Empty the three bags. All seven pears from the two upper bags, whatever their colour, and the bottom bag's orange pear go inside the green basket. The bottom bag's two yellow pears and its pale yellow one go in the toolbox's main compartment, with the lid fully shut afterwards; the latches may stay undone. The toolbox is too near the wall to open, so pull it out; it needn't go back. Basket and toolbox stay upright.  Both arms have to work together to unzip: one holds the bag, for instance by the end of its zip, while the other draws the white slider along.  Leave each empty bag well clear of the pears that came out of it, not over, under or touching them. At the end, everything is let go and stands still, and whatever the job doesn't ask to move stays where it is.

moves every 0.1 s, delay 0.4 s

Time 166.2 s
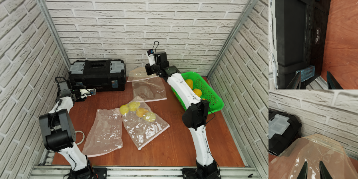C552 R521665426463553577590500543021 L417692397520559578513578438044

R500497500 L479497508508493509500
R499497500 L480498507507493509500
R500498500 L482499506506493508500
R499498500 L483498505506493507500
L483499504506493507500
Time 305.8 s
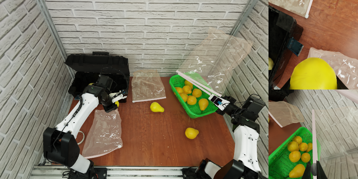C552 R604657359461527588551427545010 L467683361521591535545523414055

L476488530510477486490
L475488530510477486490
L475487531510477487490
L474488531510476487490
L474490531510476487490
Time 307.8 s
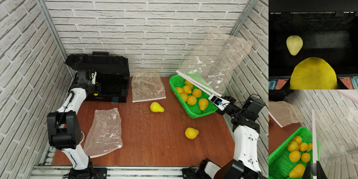C552 R604657359461527588551427545010 L435687399507574567600498492055

L497527527494498502490
L497518526496498502490
L497526520490499502490
L497534514484499502490
L497538515483499502490
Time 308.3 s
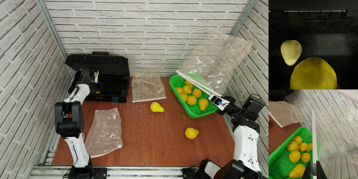C552 R604657359461527588551427545010 L435697409505577564600499493055

L498543509482499502490
L498544502486499502490
L498541502490499502490
L497528501494499502520
L497515504498499501520
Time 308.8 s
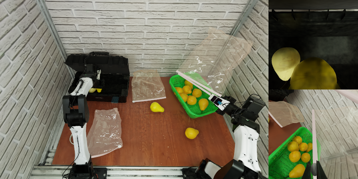C552 R604657359461527588551427545010 L435706419504585553600499493055

L497507505500499501515
L497505505
L497505506
L497505506
L497488500504499501500
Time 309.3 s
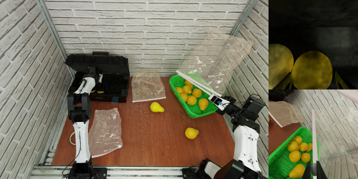C552 R604657359461527588551427545010 L435716418504591542600499493074

L497471492506499500500
L497460489513499500500
L498446491521500499500
L499433495527500499500
L499429499530500499500
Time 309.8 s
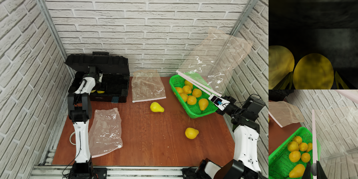C552 R604657359461527588551427545010 L435717418503591542600499494074

L498429494528500499500
L497430486525500498500
L495435474519500498509
L494439466515500498509
L497449462510501499513
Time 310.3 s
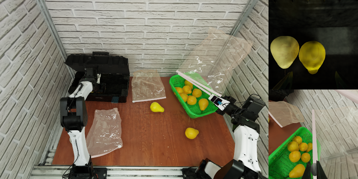C552 R604657359461527588551427545010 L436704410503582557600501494074

L500459461506502499509
L502474468503503499505
L515491474501509499500
L528501479500515500500
L541508483500521501500
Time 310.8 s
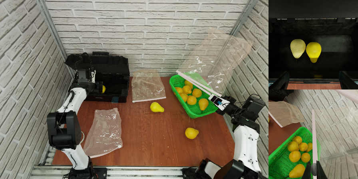C552 R604657359461527588551427545010 L434682398503571571600501495088

L549506487502524501500
L541500490504521501500
L539497492506521501500
L540496494507522500500
L536495496508520500500
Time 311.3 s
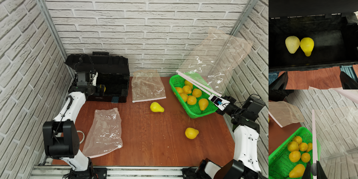C552 R604657359461527588551427545010 L441681391511572569599500484091

L540496496508521500500
L543499495507522500500
L537500496506520500500
L539505496505521500500
L541509496505522500500
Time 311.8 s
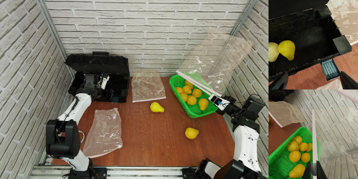C552 R604657359461527588551427545010 L456684388527572564592501461091

L536507497505519500500
L540505496505521499500
L542503496506522499500
L536501498506520499500
L541499499506521499500
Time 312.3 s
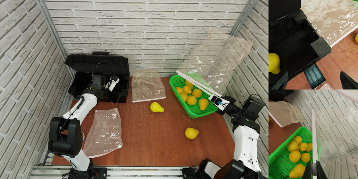C552 R604657359461527588551427545010 L471686386541570558581503441091

L543496500508522498500
L537494501507519498500
L540497497506521498500
L542498497506522498500
L537498496505520498500
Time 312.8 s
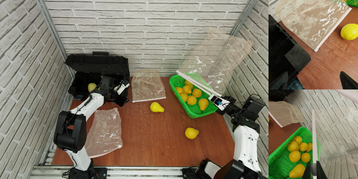C552 R604657359461527588551427545010 L484692384552571548565503424091

L540502492504522498500
L541504491503523498500
L535502493503520498500
L537503491503521498500
L535502490503520499500
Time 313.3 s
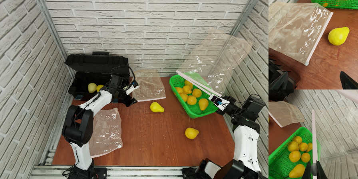C552 R604657359461527588551427545010 L499693384561569538546507412091

L535501491503520498500
L525501491502515498500
L519501490501514498500
L517501492500512498500
L518500494501512498500
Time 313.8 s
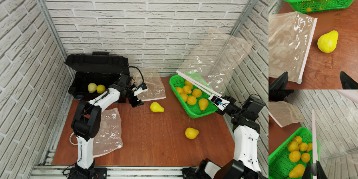C552 R604657359461527588551427545010 L513696383568569525526509404091

L517500493500511498500
L515500491500510498500
L514499492500509498500
L512500492500509498500
L512500493500509498500
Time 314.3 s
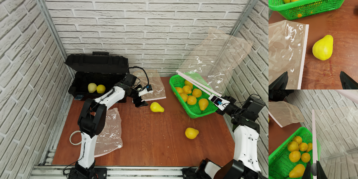C552 R604657359461527588551427545010 L520698382570569517514511402091

L511500493500508498500
L509499493500507497500
L506498493499506497500
L505498495499505497500
L504498496499504497500
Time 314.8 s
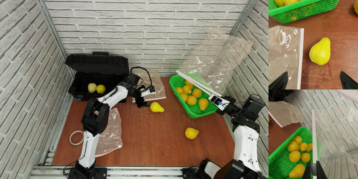C552 R604657359461527588551427545010 L524698381571570513507511401091

L504498496500504497500
L504498495500504497500
L503498496500503498500
L502499497
L501500498
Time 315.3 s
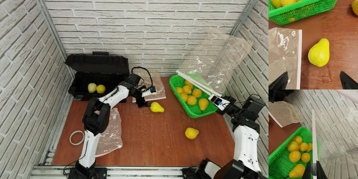C552 R604657359461527588551427545010 L525699381571570511504511401091

hold
hold
hold
L503515499
L506530499
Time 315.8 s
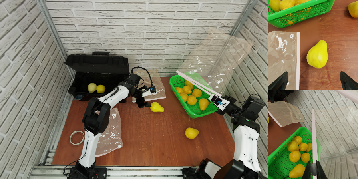C552 R604657359461527588551427545010 L526698380573568509502511401091

L508540498500500500500
L510547500
L511546502501500500500
L510534505
L513526507503498499500
L516521508503498499500
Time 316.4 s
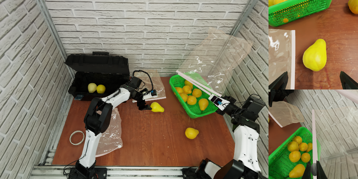C552 R604657359461527588551427545010 L528706378573568507500510401091

L519520508502497499500
L521521509502497500500
L515511511502496500460
L508500513503496500460
L502497513503496500464
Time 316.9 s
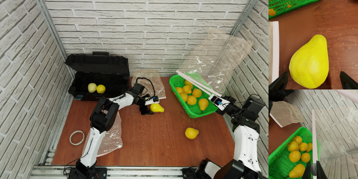C552 R604657359461527588551427545010 L533720377573568505497510401091

L500498512503496500483
L499499511502496500487
L499499510502496500487
L500499508502496500487
L500480506
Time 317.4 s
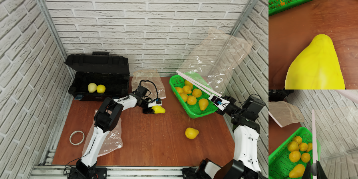C552 R604657359461527588551427545010 L538724377573568504496510401050

L500461504
L500444502
L499430499
L498421497
L496418495
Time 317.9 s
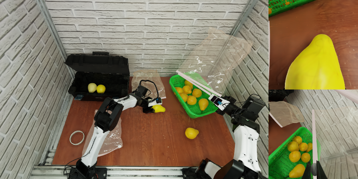C552 R604657359461527588551427545010 L538723379573568507499511401050

L495422493
L493428490
L492450488497501502490
L491470486496501503490
L491487486496501503490
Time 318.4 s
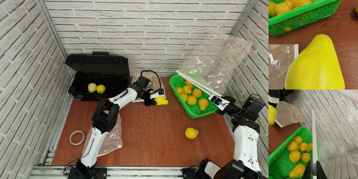C552 R604657359461527588551427545010 L540702382574567510500514401050

L492492487496501502490
L494489491
L495487492
L497486493
L499486495
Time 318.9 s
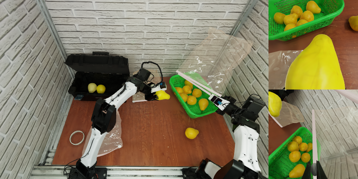C552 R604657359461527588551427545010 L539690382573568509500512401050

L500489497
L500495499
hold
L501503499
L501503499
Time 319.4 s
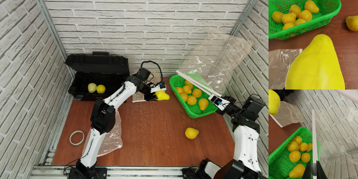C552 R604657359461527588551427545010 L538687380573568508500511401050

L501503499
L501503500
L501503500
L500504500
L500503501
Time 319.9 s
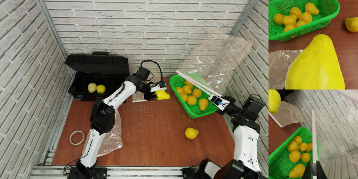C552 R604657359461527588551427545010 L538686379573568508500511401050

L500503501
L500504500
L485502502500492500490
L471500504499485500490
L472495505500485500490
L467479517504480497490
L464473521506476496490
L470481516504480497490
L467482518503478498490
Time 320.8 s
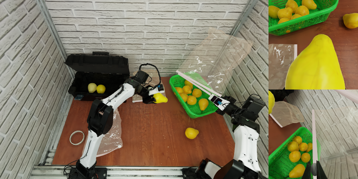C552 R604657359461527588551427545010 L534691376571570507503506400050

L465484519503476498490
L469489515502479499490
L464486516502477498490
L461484518503475498490
L467487515503479498490
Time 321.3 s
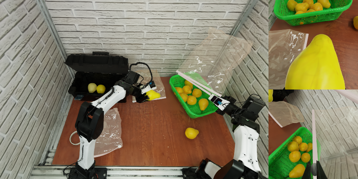C552 R604657359461527588551427545010 L522687379569568522524507403050

L463485516503477499490
L461485517503476498490
L466488514502479499490
L461487515502477499490
L459486515503475499490
